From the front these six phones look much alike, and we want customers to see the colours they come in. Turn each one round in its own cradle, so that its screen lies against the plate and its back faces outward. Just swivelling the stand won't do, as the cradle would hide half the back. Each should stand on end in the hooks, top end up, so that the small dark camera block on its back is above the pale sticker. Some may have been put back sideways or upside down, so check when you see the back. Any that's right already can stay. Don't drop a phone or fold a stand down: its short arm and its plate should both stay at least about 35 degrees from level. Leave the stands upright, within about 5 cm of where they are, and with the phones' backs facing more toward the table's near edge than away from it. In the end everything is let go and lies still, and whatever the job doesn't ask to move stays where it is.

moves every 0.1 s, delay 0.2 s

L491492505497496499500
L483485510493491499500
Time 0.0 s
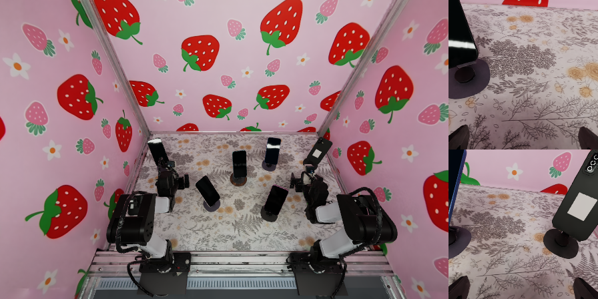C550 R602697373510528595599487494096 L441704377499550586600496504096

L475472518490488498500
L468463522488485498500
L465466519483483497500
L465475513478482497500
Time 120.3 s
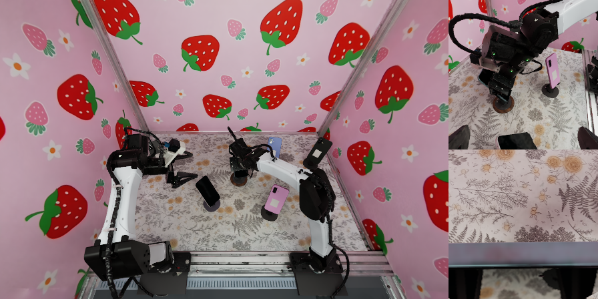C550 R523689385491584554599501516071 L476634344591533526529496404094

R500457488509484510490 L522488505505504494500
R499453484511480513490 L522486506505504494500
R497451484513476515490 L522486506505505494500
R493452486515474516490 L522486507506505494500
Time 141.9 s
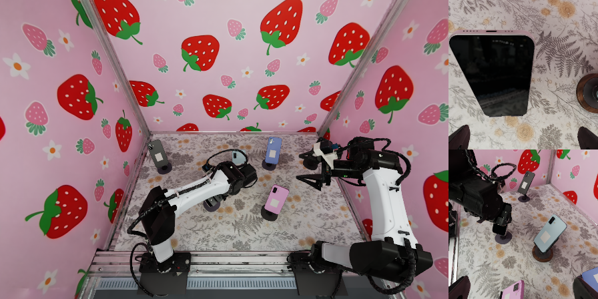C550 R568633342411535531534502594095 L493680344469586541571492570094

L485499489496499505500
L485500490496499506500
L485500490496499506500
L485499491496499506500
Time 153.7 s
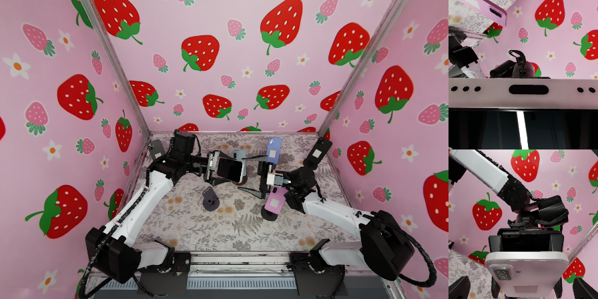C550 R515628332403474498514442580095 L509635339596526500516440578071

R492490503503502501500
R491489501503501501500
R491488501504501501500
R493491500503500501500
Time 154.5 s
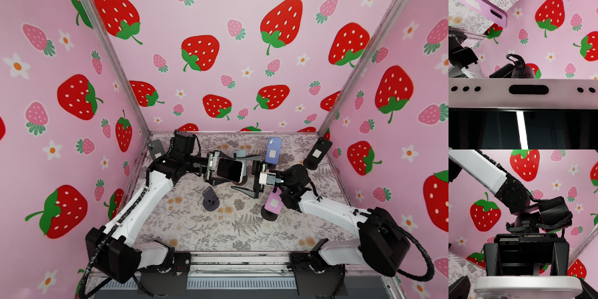C550 R510628333403475499514443581095 L509635339596527500516441579071

R500492500504500501500
R500492500504500501500
R500490499504500502500
R500491499503500502500
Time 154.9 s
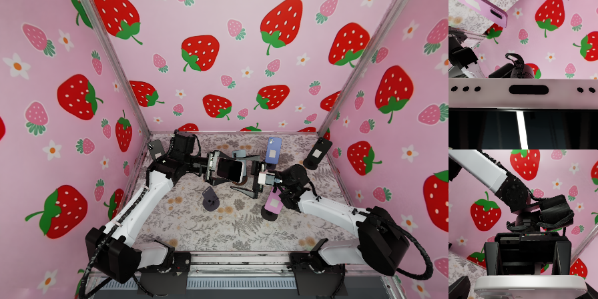C550 R510628333403475499514442580095 L509635339596527500516441579071

R500493499
R500495499
R500497499
R500498499
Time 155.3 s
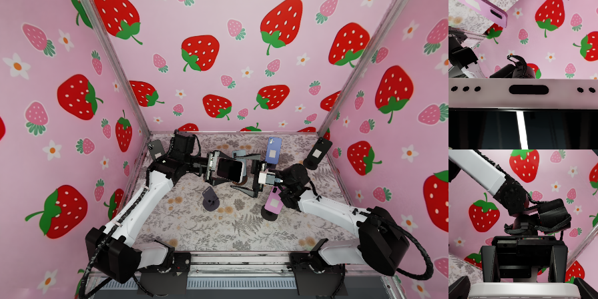C550 R510627333403474499515441579095 L509635339596527500516441579071

hold
hold
R501499499501500500465
R501500499500500500465
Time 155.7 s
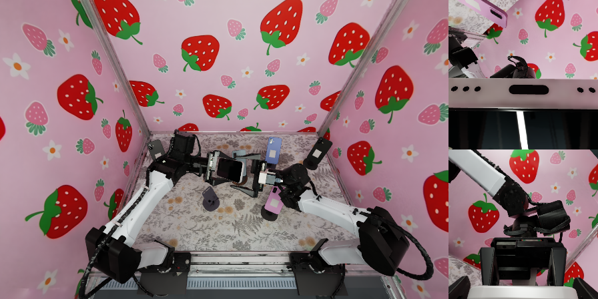C550 R510626333404473499515441579095 L509635339596527500516440579071

R501500500500500500481
R500500499500499500490
R500500499500500500490
R500500499500500500490
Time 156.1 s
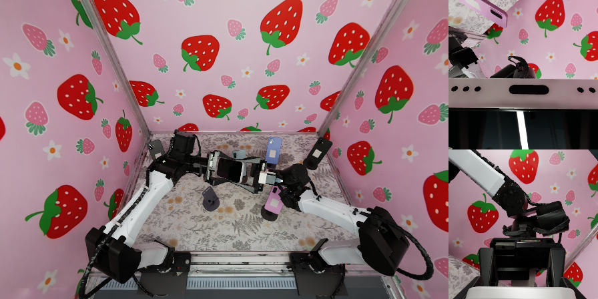C550 R510626333404473499516440579071 L509635339596527500516440579071

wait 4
L500500500500500500525
L500499500500500500525
L500500500500500500517
L500502500
L500504500
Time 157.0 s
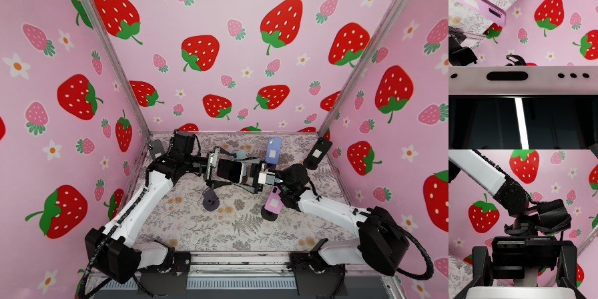C550 R509626333404474499515441579071 L509634339596527501516439578094

L500504500
L497503500
L494502499
L492499499
L490495497500501501500
R500501501498503498490 L488493497
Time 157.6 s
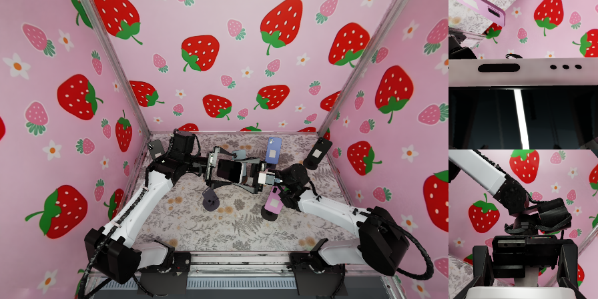C550 R509626333404474499515441579071 L509634339596527501516439578094

R498504503495506495490 L487495497
R493510505490509491490 L486499497497501500500
R489517508487512489490 L484501497496501500500
R485524512483514486490 L482500497496502500500
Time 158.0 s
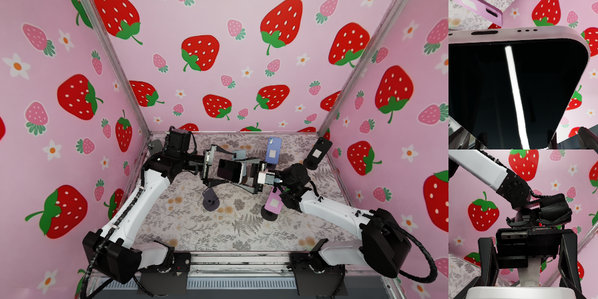C550 R509626332403476502516443580071 L505631339596527502516437576094

R484527515482516484490 L481500498496502500500
R485526517481517483490 L480500498496502501500
R486520517482518484490 L478503498496502502500
R487518516482517485490 L474505500500501506500
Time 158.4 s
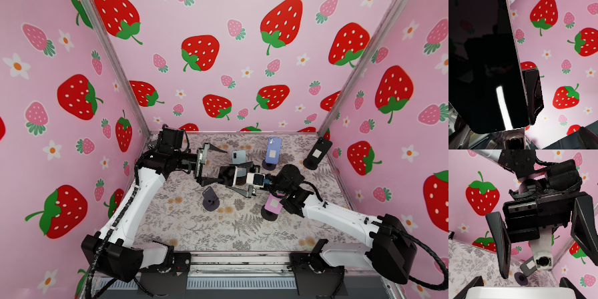C550 R504636334402494517518455588071 L500629340596527503515437576094

R488518515483517485490 L470506501503500510500
R487521515481517485490 L467506502507499513500
R485525516480517484490 L464508502510499516500
R485527515480517484490 L463510502512499518500
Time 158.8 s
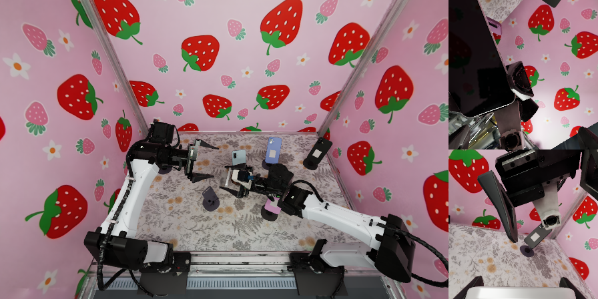C550 R500642336406513532526466590071 L491626343594532508518431570094

R487527514480517484490 L462510502513499520500
R488524512481517485490 L463511502514499520500
R488521511481516486490 L463511503514499520500
R488521510482516486490 L463512503515498520500
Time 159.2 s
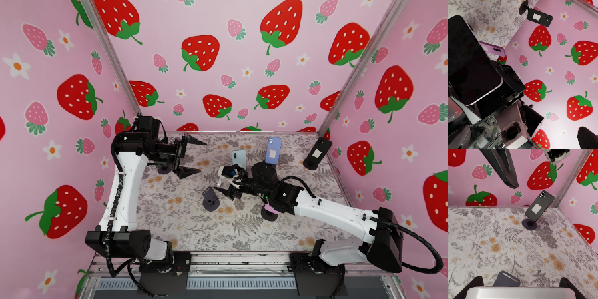C550 R495651340416536541535478591071 L480624346588544520527422556094

R488522509481516486490 L462512504515498520500
R488523508481516485490 L462512504516498520500
R489524507481516485490 L463508503517498520500
R490525506481516485490 L464508502519498520500
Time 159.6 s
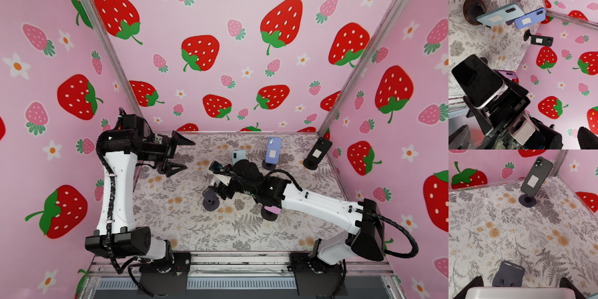C550 R491657343430554546546486588071 L468625348578553533539418542094

R491527504481516484490 L464508502520498520500
R492528503480515484490 L464509503521498520500
R493529502480515483490 L463512505520498520500
R496528500481514484490 L464513507520498520500
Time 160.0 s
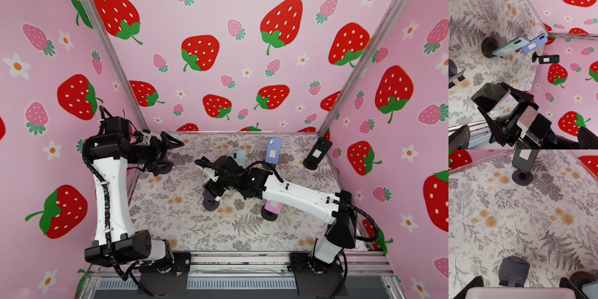C550 R485662346445571545557493582071 L458625348567557548552418525094

R499527499482513484490 L464512507520497520500
R502523496485510487490 L466511505521498519500
R504518495488508489490 L467510505522498518500
R507514493492505492490 L467510505523499518500
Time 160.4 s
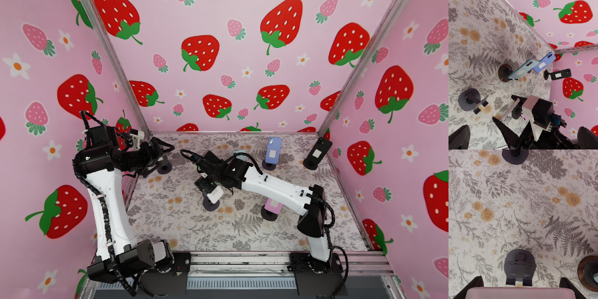C550 R481668348459582539566497575071 L448627349555556562564424512094

R507510493494503494490 L468510505523499518500
R506508494496502496490 L470508504523500517500
R503506495497501497490 L475507504521501516500
R501505496498501498490 L479505504519502514500
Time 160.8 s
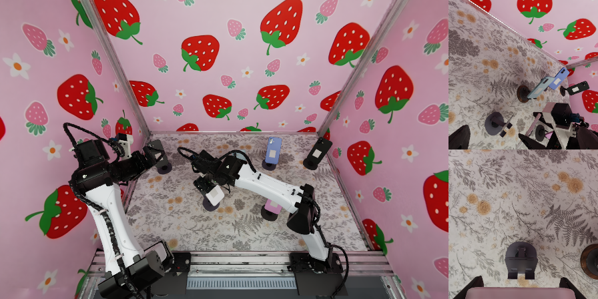C550 R482670348464586536569498572071 L438631348542550576575434501094

R501505496498501498490 L484504504516502512500
R500504497 L486504503513502510500
R500504498 L489504503511501508500
R500503500 L490504502509501507500
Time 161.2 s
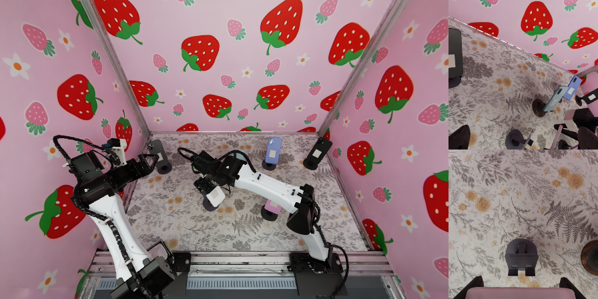C550 R482670347466587536569498572071 L432633348536542583582444493094

R501502500 L492504502507501505500
L491505501506501505500
L491507501506501504500
L493507500504501503500
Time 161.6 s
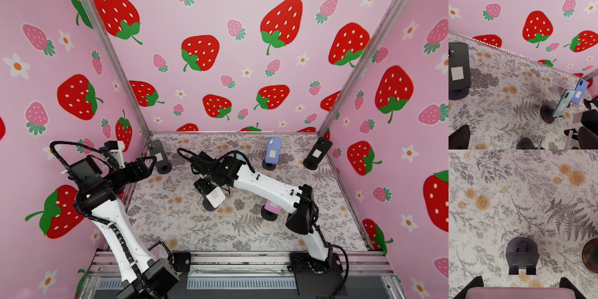C550 R482671347466587535570498572071 L430633348533537587586449489094

L496505501503501502500
L498503501
L499504501
L499505501
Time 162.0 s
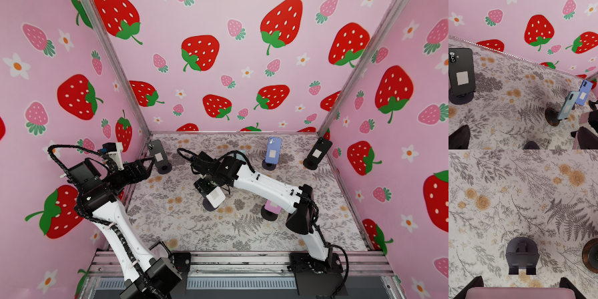C550 R482671347466587535570498572071 L428634348532536588587452488094

L499505501
L499504500
L499502500
L499502500
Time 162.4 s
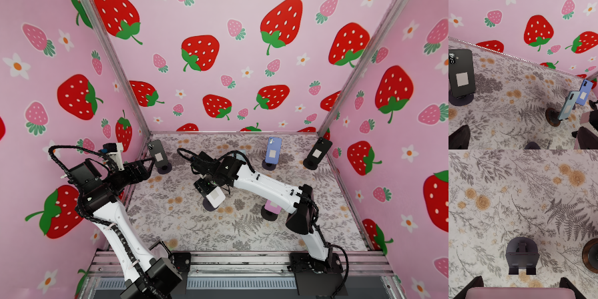C550 R482671347466587535570498572071 L428635348532535588587452487094

hold
hold
hold
hold
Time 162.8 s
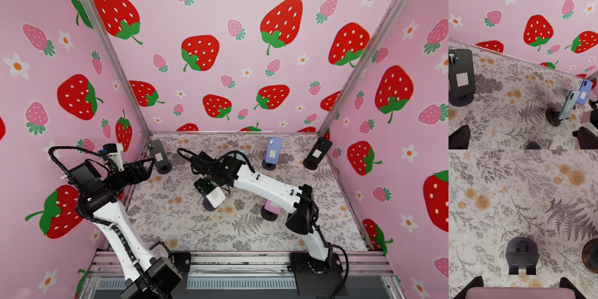C550 R482671347466587535570498572071 L428635348533535588587452487094

R496504504501500501490
R492507508503499503490
R489508512505499505490
R488506515507498506490
R486501517508498508490
